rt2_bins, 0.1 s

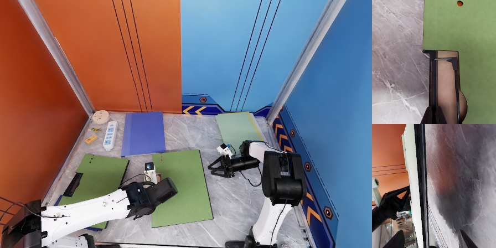R 297 -176 105, -5 94 -35, 1 -35 -94, 55. L 221 78 107, 59 3 -81, 10 -99 4, 6. Camera -56 -40 835, 65 -2 -76, -2 -100 1

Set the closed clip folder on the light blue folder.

0 128 128 128 128 128 128 104 128 128 128 129 128 128 255
